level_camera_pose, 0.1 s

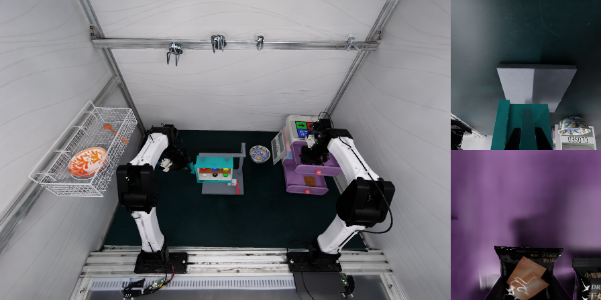R 391 682 512, 2 96 28, 100 0 -9, 37. L -164 721 487, 42 91 -2, 0 2 100, 10. Camera 865, 1 76 64, 100 -1 0
R598671378502596528600500491037 L459680372542591498500502600010

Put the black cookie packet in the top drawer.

R598671379503595530600500491036 L459680372542591498500502600000
